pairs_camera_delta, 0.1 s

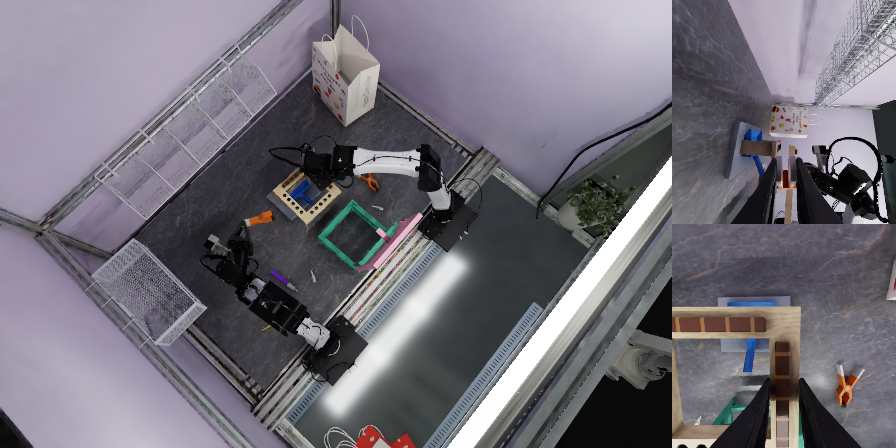R -50 -158 1432, -26 1 97, 72 -67 20, 28. L -301 5 1405, 5 -94 34, 0 -34 -94, 17. Camera 1498, 0 -27 -96

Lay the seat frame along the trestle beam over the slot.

R: position x=-8 y=+3 z=+12 rotation rx=-1.0 ry=+1.2 rz=-1.3 grip=-28 | L: position x=+0 y=+0 z=+0 rotation rx=-0.2 ry=+0.1 rz=-0.2 grip=-17
